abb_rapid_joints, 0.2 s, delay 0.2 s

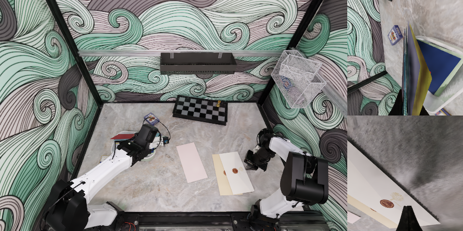R joints -14 92 53 -56 -11 18, 238 -329 36, -3 21 -98, -54 -82 -16, 0. L joints -31 75 53 -30 -29 61, 332 197 167, 72 12 -68, -68 -8 -73, 10. Camera -128 53 884, 65 0 -76, -1 -100 0
T_ROB_R: MoveAbsJ [-13.7,92.3,53.2,-56.2,-11.4,18.3], vmax, fine, tool0;
T_ROB_R: g_MoveTo 0.0;
T_ROB_L: MoveAbsJ [-30.6,75.2,53.5,-30.1,-28.5,61.1], vmax, fine, tool0;
T_ROB_L: g_MoveTo 10.1;

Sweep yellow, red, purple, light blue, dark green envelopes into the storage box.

T_ROB_R: MoveAbsJ [-13.7,92.3,53.2,-56.1,-11.4,18.3], vmax, fine, tool0;
T_ROB_L: MoveAbsJ [-21.4,73.4,42.3,-15.4,-13.7,62.1], vmax, fine, tool0;
T_ROB_L: g_MoveTo 0.0;
